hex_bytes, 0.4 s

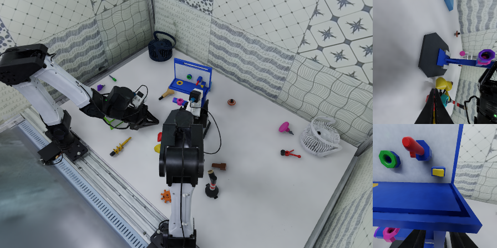R 56 684 640, 38 0 93, 93 0 -38, 34. L -120 788 626, 80 57 17, 59 -81 -6, 0. Camera 856, 0 79 62, 100 0 0

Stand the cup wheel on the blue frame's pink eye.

8337F47BC8138157F19947C87DB7CB8657C68F187F
